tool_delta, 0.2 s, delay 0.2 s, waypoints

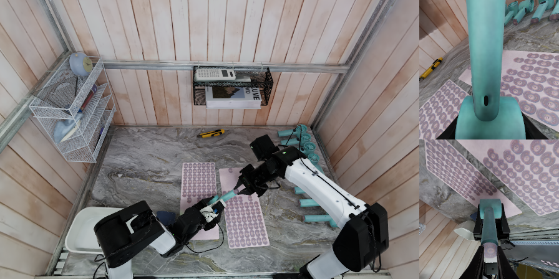R 122 711 367, -53 85 -1, 60 36 -72, 19. L 46 825 361, 63 31 71, 60 38 -70, 53. Camera 896, 2 76 64, 100 -3 0

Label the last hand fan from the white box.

R500500500501500500496 L502500500500501500459
